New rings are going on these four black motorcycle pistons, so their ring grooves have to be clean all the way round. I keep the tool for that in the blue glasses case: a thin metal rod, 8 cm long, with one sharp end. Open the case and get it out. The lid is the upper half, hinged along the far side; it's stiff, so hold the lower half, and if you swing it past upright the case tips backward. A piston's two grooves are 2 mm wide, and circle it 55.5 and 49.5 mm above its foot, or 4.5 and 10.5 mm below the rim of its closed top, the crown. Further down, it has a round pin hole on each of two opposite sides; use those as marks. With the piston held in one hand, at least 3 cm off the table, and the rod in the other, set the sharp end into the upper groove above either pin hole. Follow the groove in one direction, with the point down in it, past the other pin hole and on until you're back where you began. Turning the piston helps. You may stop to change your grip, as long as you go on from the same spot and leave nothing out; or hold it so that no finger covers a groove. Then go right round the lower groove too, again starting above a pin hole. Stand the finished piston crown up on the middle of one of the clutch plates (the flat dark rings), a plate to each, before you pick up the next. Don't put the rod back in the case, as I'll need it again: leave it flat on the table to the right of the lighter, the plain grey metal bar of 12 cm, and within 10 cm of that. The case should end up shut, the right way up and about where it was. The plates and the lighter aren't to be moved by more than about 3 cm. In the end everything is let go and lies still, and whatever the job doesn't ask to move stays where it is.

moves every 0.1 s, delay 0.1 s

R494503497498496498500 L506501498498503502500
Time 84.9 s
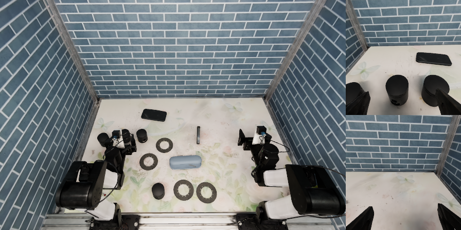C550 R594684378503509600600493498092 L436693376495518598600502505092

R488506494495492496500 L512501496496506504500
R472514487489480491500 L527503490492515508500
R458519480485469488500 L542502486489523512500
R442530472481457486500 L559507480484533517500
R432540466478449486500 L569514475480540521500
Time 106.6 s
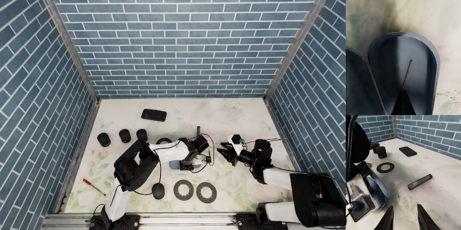C550 R554693360423527558560500580035 L515721351501597525499525403000

L497508500
L497508500
L497508500
L497508500
L497508500
L497508500
L497508500
L497508500
L497508500
L497508500
L497508500
L497500498499500501516
L497492497499500501516
L497487496499500501512
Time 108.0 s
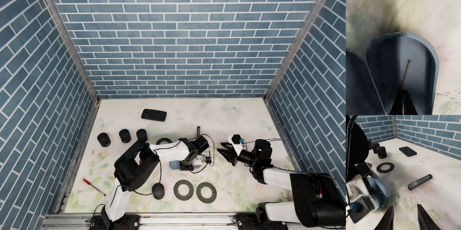C550 R554693360423527558560500580035 L515721352500596527498527404015

L498483494
L498484494
L498484494
L500484496
L501484497
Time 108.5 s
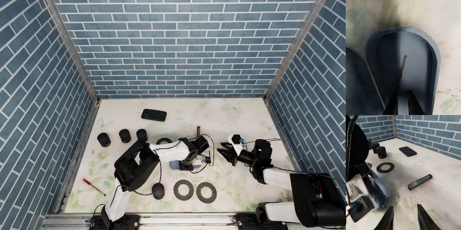C550 R554693360423527558560500580035 L514721351498597526498526403015

L501484497
L501484497
L502484499
L505485501501499497500
L506486503501499496500
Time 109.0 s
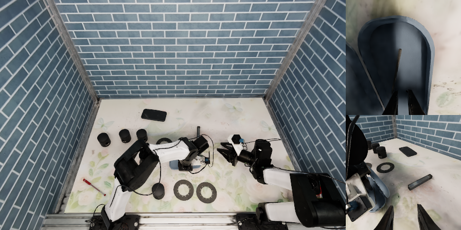C550 R554693360423527558560500580035 L512719350496597524497524403015

L506491502501499496500
L503497501
hold
L500503500
L499503500
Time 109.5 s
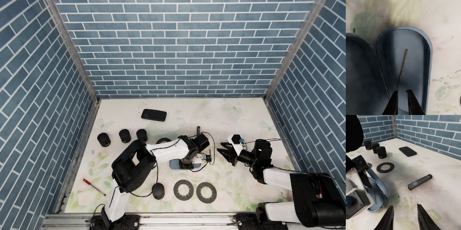C550 R554693360423527558560500580035 L514716351499597525498525403015

L499503499
L499503499
L499503499
L499503500
L498503499
L499502499
L499502499
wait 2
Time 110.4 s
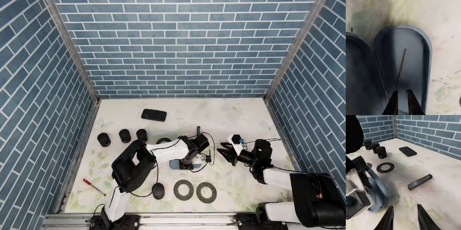C550 R554693360423527558560500580035 L514717351499597525499525403015

L500502502502500501500
L500504504504499501500
L500507507507498501500
L500510509509498501500
L501508509509498501500
L502508509507499501500
L502508509506499500500
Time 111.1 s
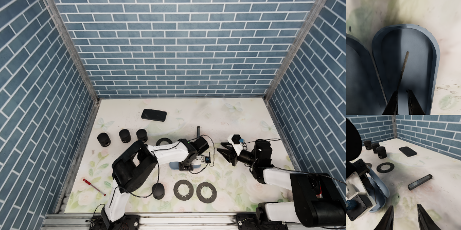C550 R554693360423527558560500580035 L514719352499595531500531405015

L500509508504499501500
L499511506503499502500
L499510505
L498513504501499502496
L497515503
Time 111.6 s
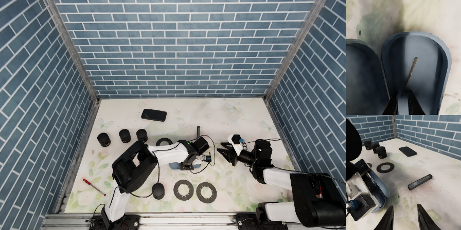C550 R554693360423527558560500580035 L515719354501594534501534406014

L497516502500499503493
L497515501500500503495
L497512501500500503492
L497511501500500503495
L497511501500500503500
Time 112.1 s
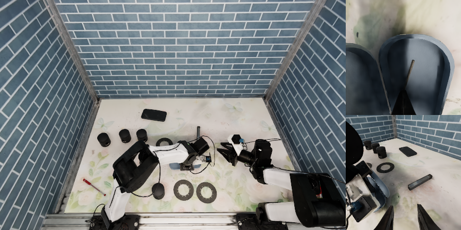C550 R554693360423527558560500580035 L515721354501594534501534406000

L497511501500500503500
L496511501500500503500
L497510500
L497510500
L497510500
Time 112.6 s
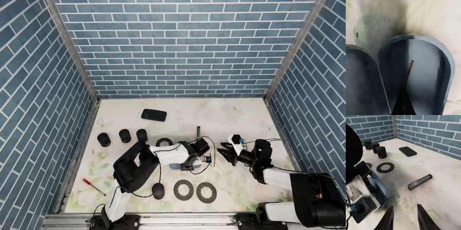C550 R554693360423527558560500580035 L515721354500593536500536407000

L497510500
L497510500
L497510500
L497510500
L497510500
L497510500
L497510500
L497510500
L497510500
L497510500
L497501498499500502516
L497492496499500502516
L497489494498500502512
L498485491497500501500
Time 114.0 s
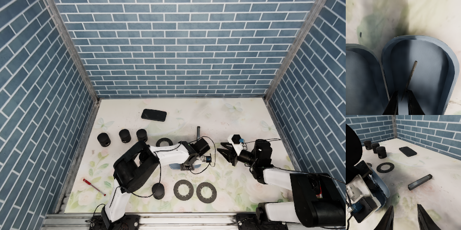C550 R554693360423527558560500580035 L515720354499593537500537407015

L498485492
L499485494
L500485495
L501485496
L501485496
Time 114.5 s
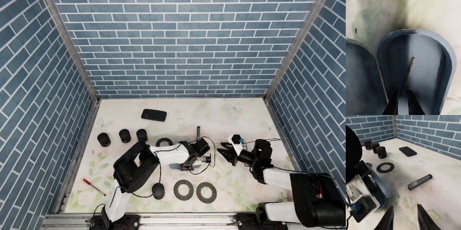C550 R554693360423527558560500580035 L514720354498593536500536407015

L501485496
L503486498
L505486500501500497500
L506487502502500496500
L505491503502500497500
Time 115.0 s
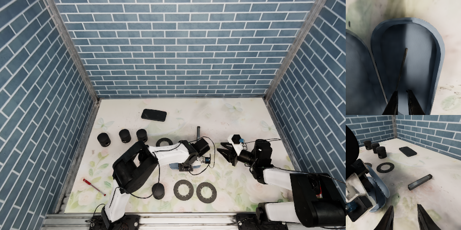C550 R554693360423527558560500580035 L513718352496594534500534406015

L503496502
L502501502
L501502501
L501502501
L501502501
L501502501
L501502501
L501502501
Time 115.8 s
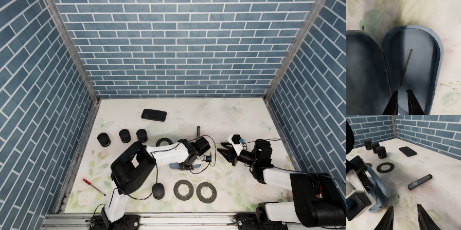C550 R554693360423527558560500580035 L514716352498594535500535406015

L500502500
L500502500
L499503500
L499503499
R507500502500502500500 L502503499498500500500
R514500505500505500500 L505503498496500500500
R526500510500509500500 L513503497492499500500
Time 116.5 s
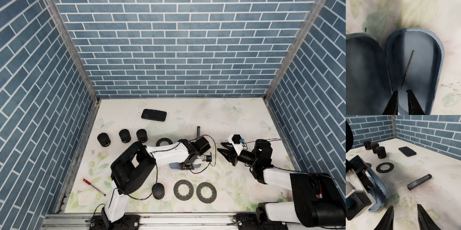C550 R556693361424527559562500579035 L515716353500594535501535406015

R532500511500511500500 L517505495488498501500
R524500508500508500500 L511508493489498502500
R518500505500506500500 L510510488486498503500
R514500504500505500500 L509509486484498504500
R512500504500504500500 L508508488486498504500
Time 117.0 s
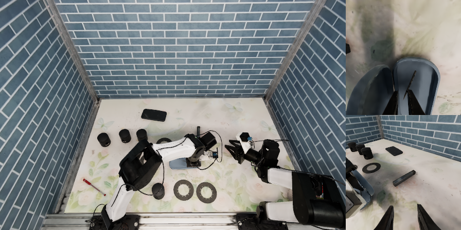C550 R567693364433527569571500570035 L524715354501597525503525403015

R507500502 L506510488487498504500
R502500500 L502511486487498505500
L502511487488498504500
L499514489490499504500
L495515490492499504500
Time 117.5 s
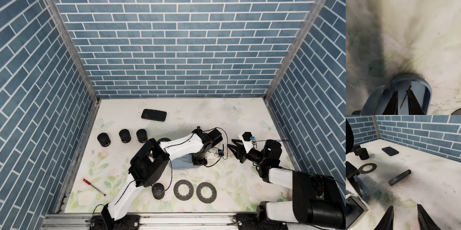C550 R568692365434527570573500569035 L530716353502599515506515401015

L495514492493499504500
L495515494495499503500
L495515496496500503500
L494514496497500503500
L494514496497500503500
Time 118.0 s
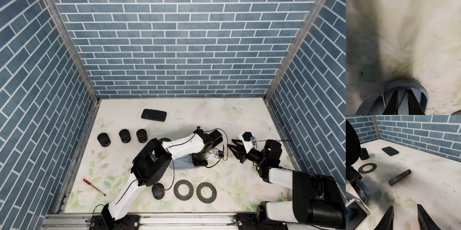C550 R568693365434527570573500569035 L530718352500599512506512401015

L494513496497500503500
L493513496496500503500
L493512495496500503500
L493512495497500503500
L494510495497500503500
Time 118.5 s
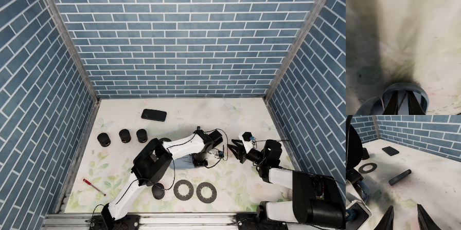C550 R568693365434527570573500569035 L530720352500599512506512401015

L495507496498500502500
L497504498
L497502498
L497502498
L497502498
L498502498
L497502498
L498502498
L498502498
L497502498
L498502498
L498502498
L498502498499500501494
L498502498499500501494
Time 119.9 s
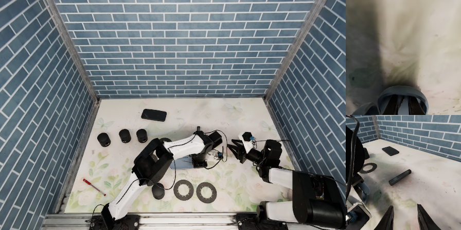C550 R568693365434527570573500569035 L529721351500599510506510401013

L497503499499500501494
L497503501
L497503502501500502493
L497502503
L498502504
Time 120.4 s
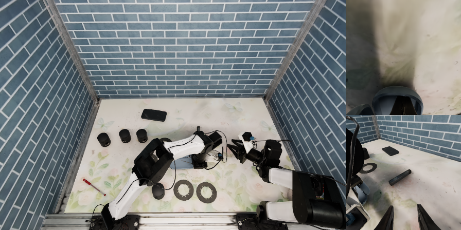C550 R568693365434527570573500569035 L529721350500600508505508400002

L498502503
L498502503
L498502503
L498502504
L498502504
L498502503
L498502503
L498502503
L498502504
L498502503
L498502503
L498502503
L499501501
L500499498
L499499498502500502514
L498499500502499502506
L498499500501499501506
L498500497
L498499498
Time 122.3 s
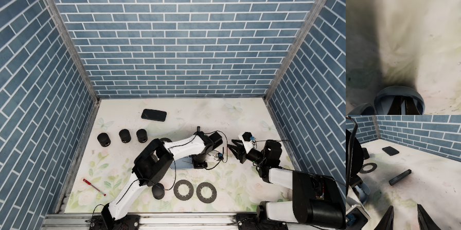C550 R568693365434527570573500569035 L529721350499599510505510401008

L498500497
L498500497
L498500497
L498500497499499501506
L498500497499499501506
L498500496
L498500495
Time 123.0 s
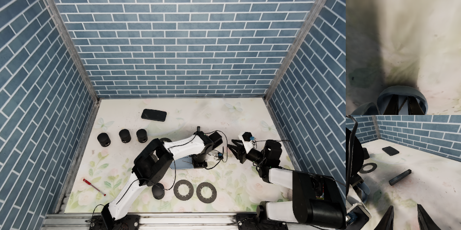C550 R568693365434527570573500569035 L529721351499599511506511401014

L498500495
L498500495
L497499495
L496498495
L492495494
L488493494
L479492493
L474492493
L476491495
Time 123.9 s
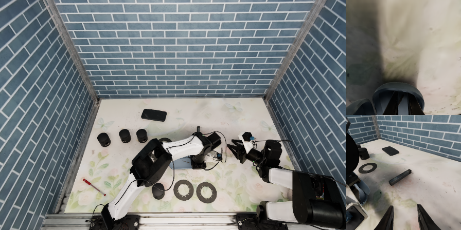C550 R568693365434527570573500569035 L527721349500599511506511401014

L478491500
L481491502
L481491503
L482490503
L484490504502501501500
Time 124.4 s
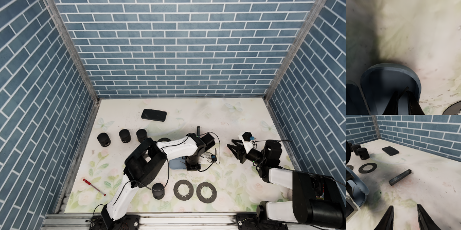C550 R568693365434527570573500569035 L521721347499600508507508401014

L486490504503501501500
L486490505503501501500
L486490505503501502500
L486490505502501502500
L489490506502501502500
